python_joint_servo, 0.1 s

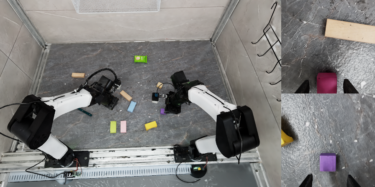R joints 17 81 45 -46 -18 -62, 227 -187 57, 5 32 -94, 98 -18 -1, 48. L joints -35 94 50 -25 0 1, 288 103 31, 29 -21 -93, -58 -81 0, 47. Camera -108 -29 862, 47 -3 -88, -4 -100 1
right.servo_j([0.291, 1.406, 0.794, -0.807, -0.309, -1.081])
right.gripper.move(0.048)
left.servo_j([-0.617, 1.643, 0.878, -0.435, -0.004, 0.021])
left.gripper.move(0.047)

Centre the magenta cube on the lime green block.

left.servo_j([-0.617, 1.674, 0.868, -0.428, -0.003, 0.019])
left.gripper.move(0.048)
